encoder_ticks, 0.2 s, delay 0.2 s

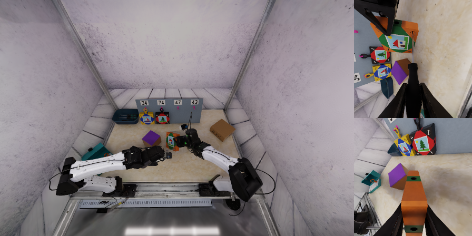R joints 34 74 38 2 -15 27, 295 -63 163, 55 65 -53, 42 -76 -49, 30. L joints -70 72 60 -53 -29 26, 177 61 192, 59 -19 -78, -80 -7 -59, 25. Camera -142 -67 893, 66 0 -75, 0 -100 0
2430,2887,2481,2070,1882,2358,30,1250,2867,2731,1450,1713,2341,25

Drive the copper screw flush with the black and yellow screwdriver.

2430,2887,2481,2074,1882,2358,0,1245,2865,2729,1457,1697,2369,0
